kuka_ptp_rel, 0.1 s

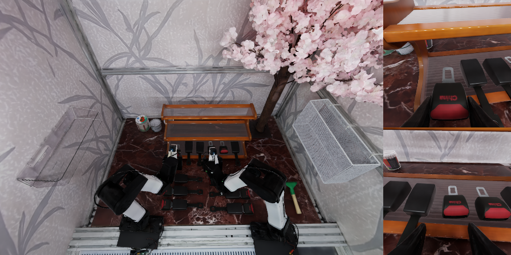R joints 53 117 43 45 43 19, 357 -22 53, 93 10 -34, 11 -99 1, 62. L joints -31 89 18 47 -26 -11, 340 179 84, 92 -6 -38, -7 -100 -1, 49. Camera -125 51 905, 63 5 -77, 6 -100 -1

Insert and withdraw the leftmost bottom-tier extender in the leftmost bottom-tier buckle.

R: PTP_REL {A1 -0.69, A2 -0.41, A3 -0.77, A4 -0.40, A5 -0.01, A6 0.07}
R: GRIP(62.6)
L: PTP_REL {A1 0.96, A2 4.43, A3 1.37, A4 2.80, A5 0.61, A6 0.33}
L: GRIP(5.8)
